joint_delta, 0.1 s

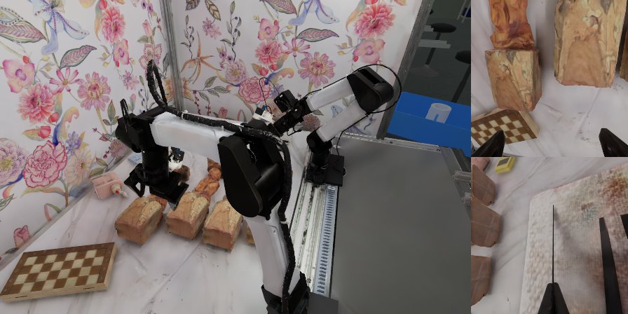R joints -28 55 15 -15 -38 -5, 239 -313 61, 69 34 -64, 1 -89 -46, 2. L joints -18 108 100 -71 -1 72, 378 186 168, 19 -5 -98, -98 -1 -19, 95. Camera 11 595 675, 28 -75 -59, -94 -34 -1

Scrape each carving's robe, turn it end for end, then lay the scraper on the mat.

R519506477520515515498 L500500500500500500501
